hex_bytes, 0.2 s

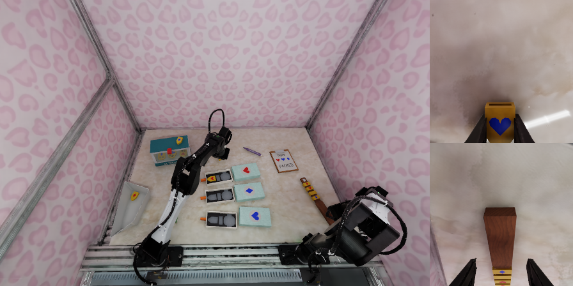R 536 834 271, -5 98 20, -96 0 -27, 52. L 32 879 621, 10 95 31, 95 0 -32, 27. Camera 893, 0 77 64, 100 0 0

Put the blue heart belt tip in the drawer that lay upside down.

80080080080080080071D8117FC7DD7F18067F8FFF
